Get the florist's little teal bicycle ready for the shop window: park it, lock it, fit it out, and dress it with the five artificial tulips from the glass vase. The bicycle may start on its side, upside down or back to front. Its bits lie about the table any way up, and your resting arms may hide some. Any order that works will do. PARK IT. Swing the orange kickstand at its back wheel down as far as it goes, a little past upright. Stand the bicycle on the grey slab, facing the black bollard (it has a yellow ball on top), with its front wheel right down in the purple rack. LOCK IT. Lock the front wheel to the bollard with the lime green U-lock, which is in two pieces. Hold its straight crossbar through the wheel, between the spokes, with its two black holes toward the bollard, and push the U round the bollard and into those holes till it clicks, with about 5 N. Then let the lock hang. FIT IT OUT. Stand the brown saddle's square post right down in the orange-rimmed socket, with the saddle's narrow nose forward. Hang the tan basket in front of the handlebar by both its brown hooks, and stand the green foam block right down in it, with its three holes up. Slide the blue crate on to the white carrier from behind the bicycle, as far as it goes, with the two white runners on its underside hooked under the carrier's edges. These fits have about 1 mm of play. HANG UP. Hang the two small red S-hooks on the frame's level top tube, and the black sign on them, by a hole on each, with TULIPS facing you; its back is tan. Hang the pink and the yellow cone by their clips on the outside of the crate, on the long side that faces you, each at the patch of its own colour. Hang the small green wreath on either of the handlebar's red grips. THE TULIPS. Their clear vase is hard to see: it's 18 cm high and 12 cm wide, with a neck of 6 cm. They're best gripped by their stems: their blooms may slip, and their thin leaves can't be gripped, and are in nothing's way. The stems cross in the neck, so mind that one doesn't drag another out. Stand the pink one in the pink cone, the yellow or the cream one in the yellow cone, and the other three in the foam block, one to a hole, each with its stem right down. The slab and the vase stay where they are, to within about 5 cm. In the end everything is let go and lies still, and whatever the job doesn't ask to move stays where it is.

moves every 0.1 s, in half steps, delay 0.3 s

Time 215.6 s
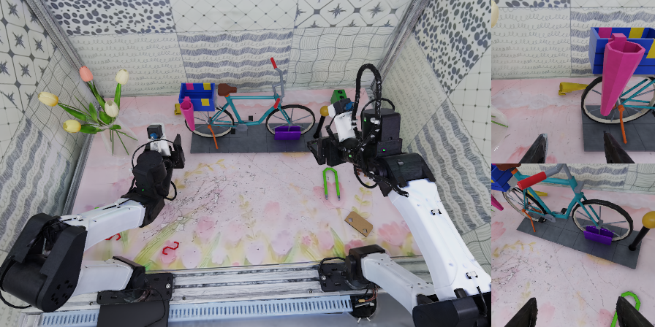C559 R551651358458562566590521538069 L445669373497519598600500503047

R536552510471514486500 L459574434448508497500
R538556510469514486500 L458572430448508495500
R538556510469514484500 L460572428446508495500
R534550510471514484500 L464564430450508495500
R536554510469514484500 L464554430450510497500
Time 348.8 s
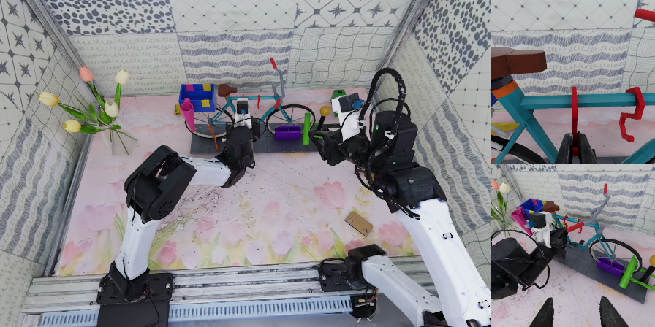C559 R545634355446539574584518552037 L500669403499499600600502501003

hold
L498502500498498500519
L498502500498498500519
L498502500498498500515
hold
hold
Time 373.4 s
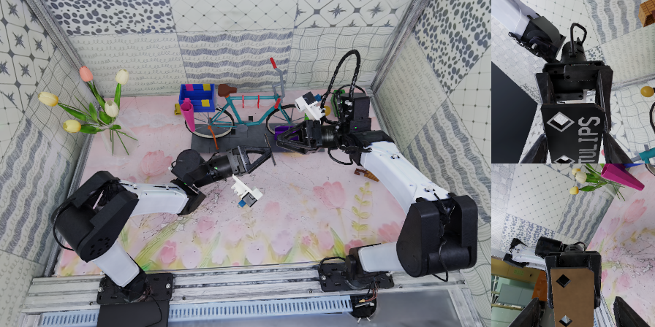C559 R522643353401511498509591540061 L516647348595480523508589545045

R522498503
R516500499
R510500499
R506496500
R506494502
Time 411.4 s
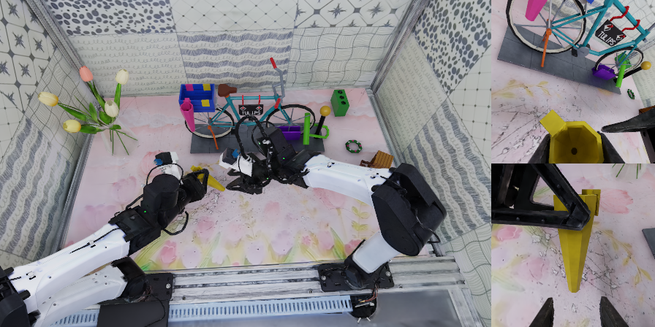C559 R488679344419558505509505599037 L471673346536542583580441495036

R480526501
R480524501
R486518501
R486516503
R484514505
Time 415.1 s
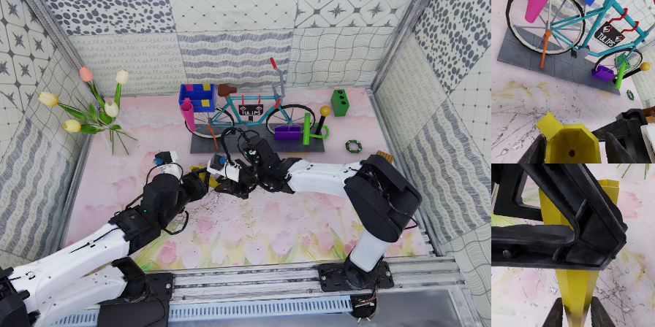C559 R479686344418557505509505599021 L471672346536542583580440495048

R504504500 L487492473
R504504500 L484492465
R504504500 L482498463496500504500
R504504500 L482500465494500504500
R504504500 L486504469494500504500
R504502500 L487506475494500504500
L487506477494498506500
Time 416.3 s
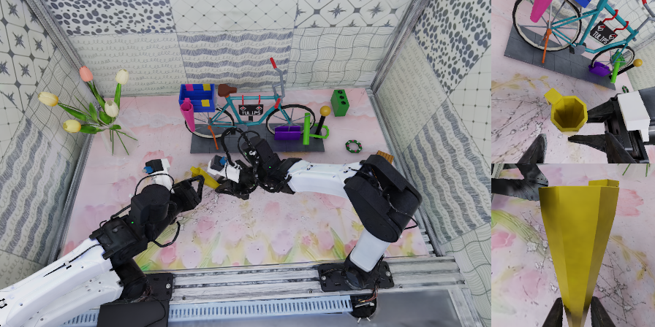C559 R480687343418558505510506599021 L468668337537541583580440494049

L492500496
L494498498
L496498498
L496498498
L496498498
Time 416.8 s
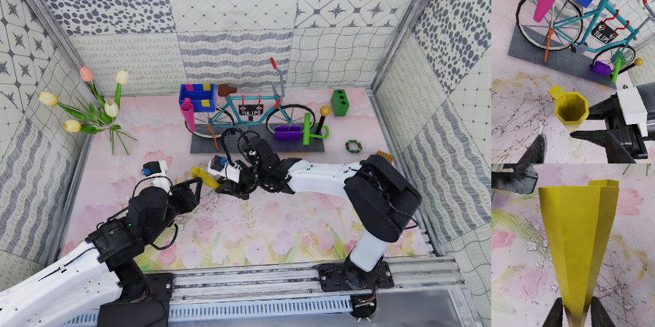C559 R480687343418558504510506599021 L467668336536542583580441495049

hold
hold
hold
hold
hold
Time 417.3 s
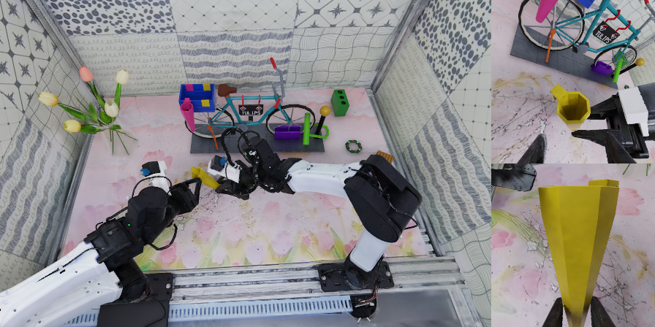C559 R480687343418558504510506599021 L466668336536542583581441495049

hold
R493486524505510512490 L487474511506506508500
R488474547511522521490 L475450523511512517500
R487474549511522521490 L477450521511514517500
R485466565515528525490 L477448519513522525500
R484462577517534529490 L481454515512528531500
R487472565513530525490 L485464511509526526500
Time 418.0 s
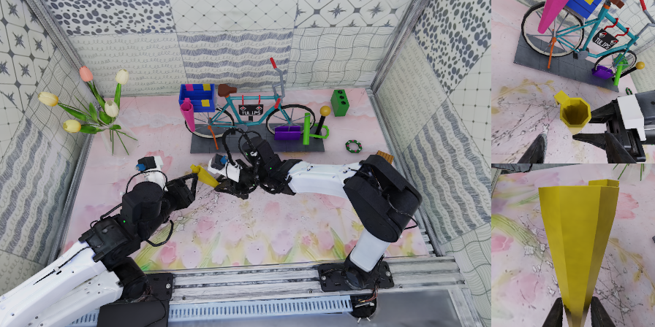C559 R479686345417554508513505599021 L463662338533541585582444495049

R486476571513532527490 L487460513511528529500
R486470577514534531490 L489462515510532533500
R489474568513530527490 L491472514507528528500
R490468572515534529490 L489460515511530529500
R488462577516536531490 L489456515512534531500
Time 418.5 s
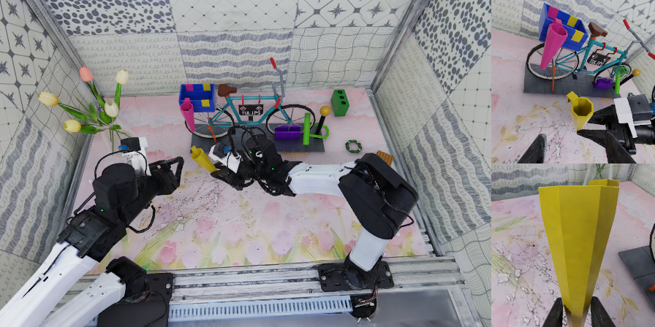C559 R476681355412541525527500596021 L456650343534536587588456484049

R491466568515532527490 L491464514509530526500
R490462572515534529490 L491458516511530527500
R486446579518536535490 L491456516513534529500
R486444571518532533490 L493464514511528525500
R488442575520534533490 L502482506507522516500
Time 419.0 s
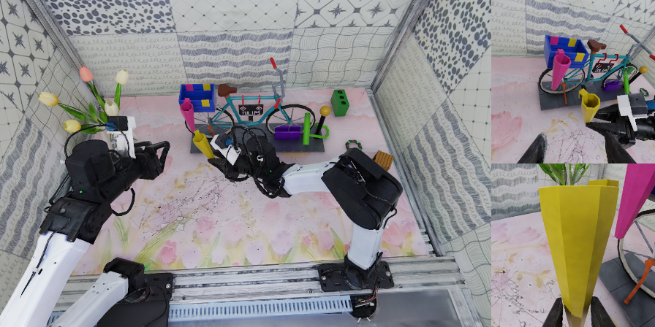C559 R475679365414528542543499590021 L449640348536536586592473473049

R490440572520534533490 L514504495501520510500
R491442568518532533490 L514510491500516504500
R493450560517526529490 L512506495500512502500
R493458550513522525490 L510504497500510500500
R494462542511518521490 L508502498500508500500
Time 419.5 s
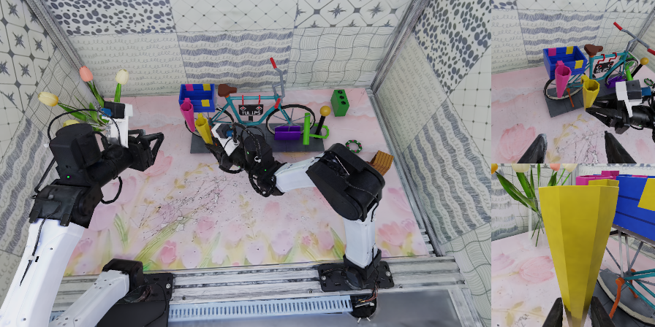C559 R473674377420513558558499581021 L447635351539537584592484464049

R496468538509516518490 L506502498500506500500
R499474528509512514490 L504504500
R499480526507510512490 L502504502
R501486528505508510490 L500504502
R500486532506506508490
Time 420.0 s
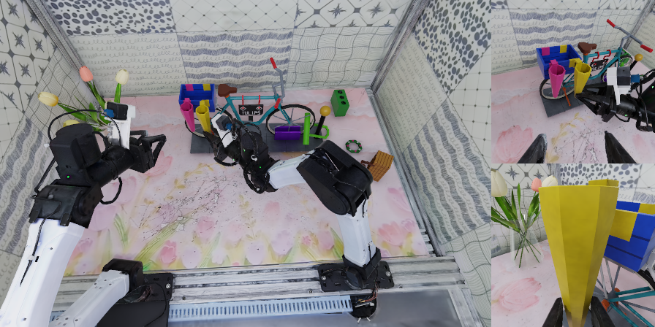C559 R471670384425502566566501575021 L448635350543537582590485460049

R498486532504506508490
R501488526504506508490
R501492520504504506490
R499498514502504506490
R499498512502504506490
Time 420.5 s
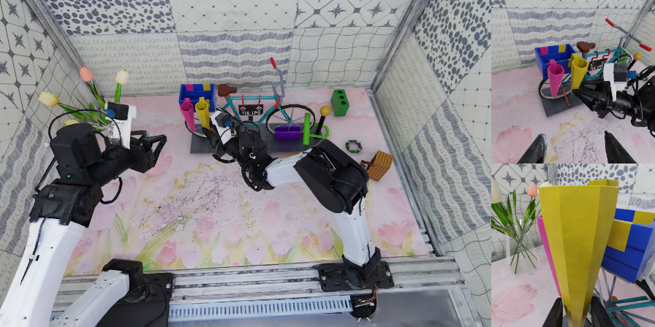C559 R471668386426499567567501574021 L448635350543537582590485459049

R499496512502504506490
R499494512502504506490
R499494510502504504490
R502492508
R504492506
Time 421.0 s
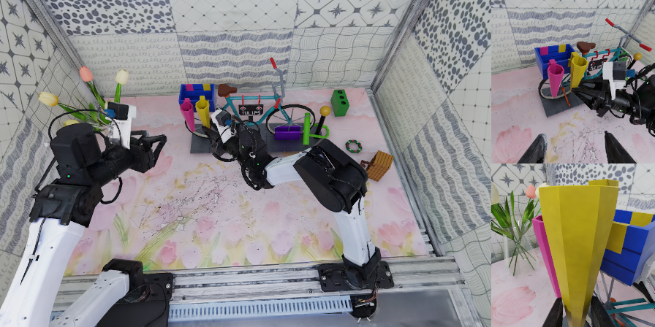C559 R471669387426499567567501574021 L448635350543537582590485459049

R504494504
hold
hold
hold
hold
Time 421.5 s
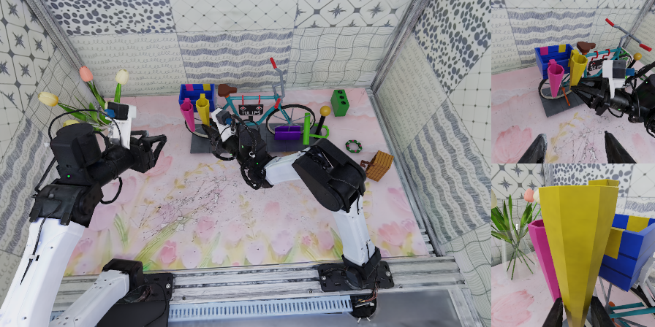C559 R471668388427497568568502573021 L448635350543537582590485459049

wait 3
R500502500
R500502502
R500502504
R500504506500502500490
R500504506
R500506506
R500504506
R500502506502502502490
R502502506
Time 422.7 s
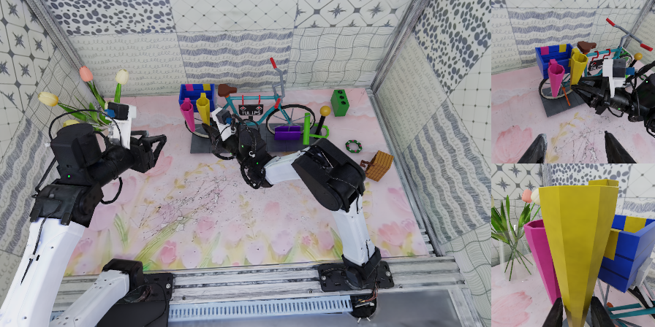C559 R471668389428497569569502573021 L448635350543537582590485460049

R502502506
R502500506500502502490
R502496506
R500496506502504502490
R502498506
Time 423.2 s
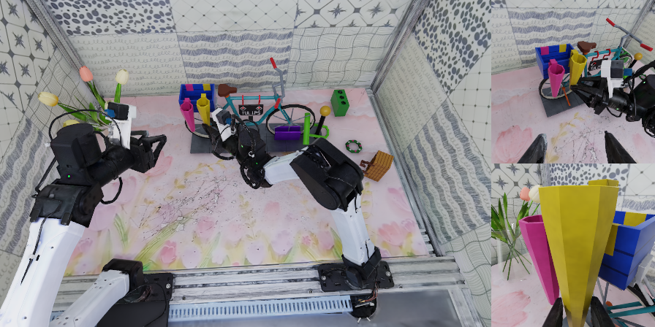C559 R471669390428497569569502572021 L448635350543537582590485460049

R502500506
R502500506
R500500506
R500502504
R500506502
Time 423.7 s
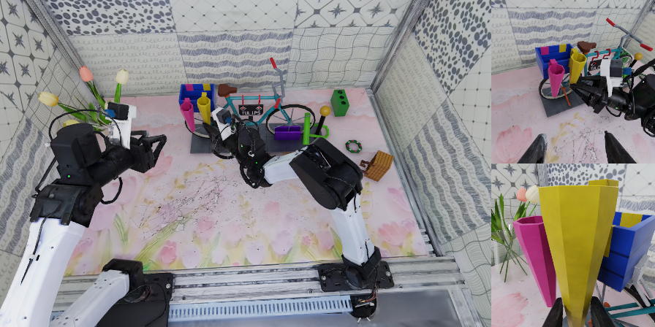C559 R471669391429497570570502571021 L448635350543537582590485460049

R500508502
R500508502
R500510500
R502508500
R502508500
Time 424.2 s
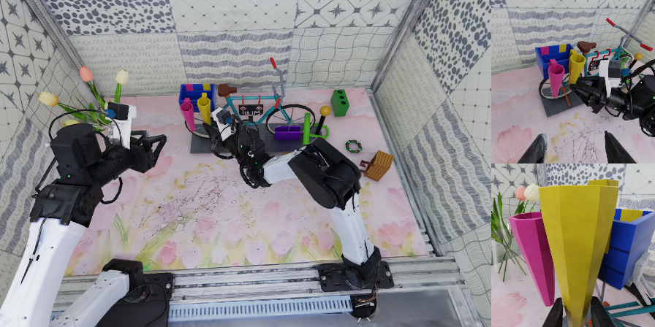C559 R471670391429497571570502571021 L448635350543537582590485460049

R502506500
R502504500
hold
hold
R502504500
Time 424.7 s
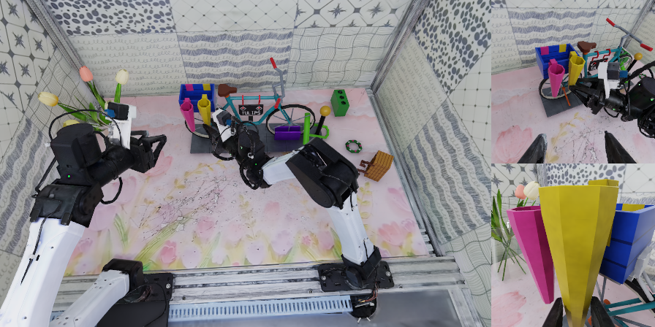C559 R471671391429496571570502571021 L448635350543537582590485460049

R502504500
R500504500
R500504500
R500504500
R500504500
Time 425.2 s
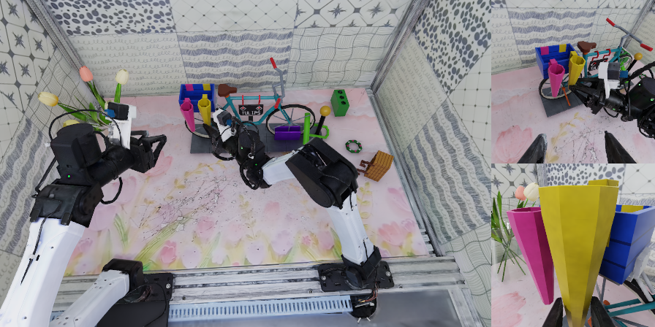C559 R471671392429495571571502571021 L448635350543537582590485460049

hold
R500504500
hold
R500508500
R500510500
R500514500
R500514500
R502512500
R502512500
R502508500
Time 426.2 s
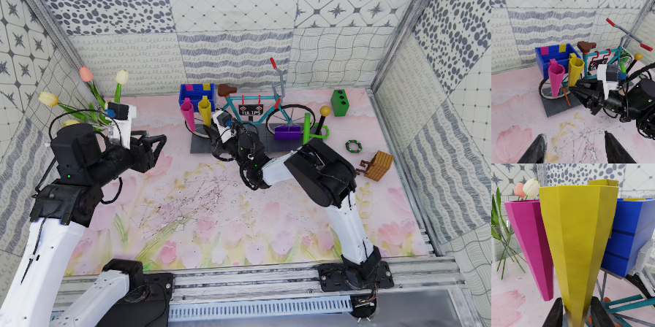C559 R471673392429496571571502571021 L448635350543537582590485460049

R502506500
R502504500
R502504500
hold
hold
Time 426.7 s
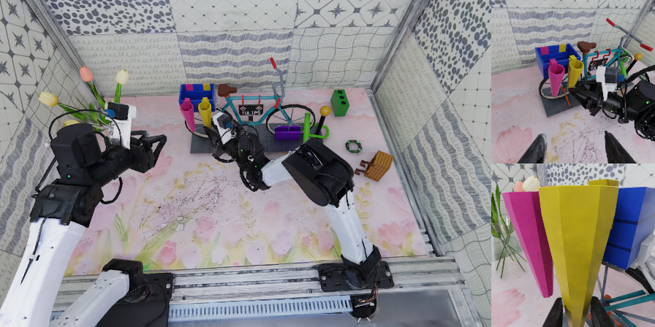C559 R471674392429495571570502571021 L448635350543537582590485460049

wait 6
R500504500498502500518
R500502500498502500518
R500502500498500500516
hold
R496502498
R496502496
R503502490
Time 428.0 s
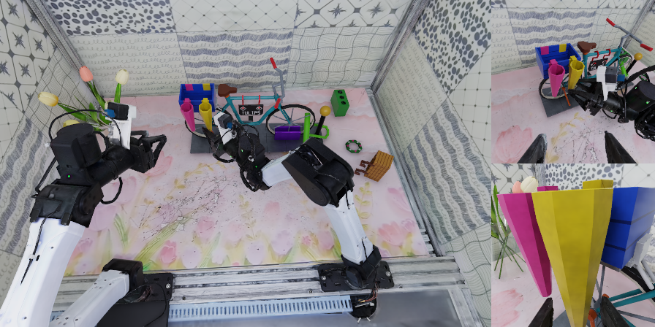C559 R471675392430495571571502570038 L448635350543537582590485460049

R509504482
R515500477
R519484475
R519466475508500506500
R517448477509500510500
R515434481513500513500
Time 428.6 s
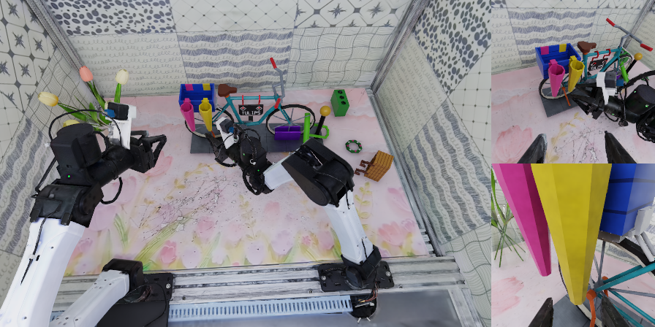C559 R474681390430501571571502570038 L448635350543537582590485460049

R513428487513500513500
R513430487513500513500
R513438487511500511500
R513440485511500511500
R509442488511500511500
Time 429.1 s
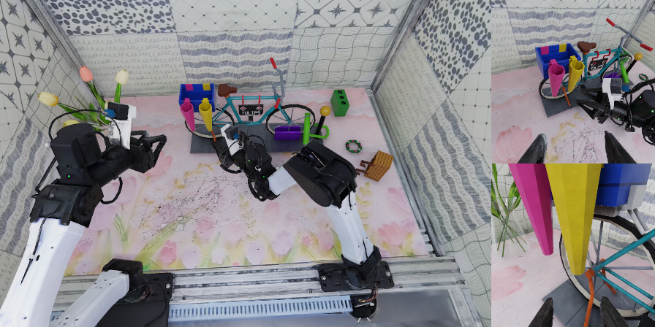C559 R477683386430503571571502570038 L448635350543537582590485460049

R504442492511500511500
R500440498511500511500
R500442498509500510500
R500442498509500510500
R500444498509500510500
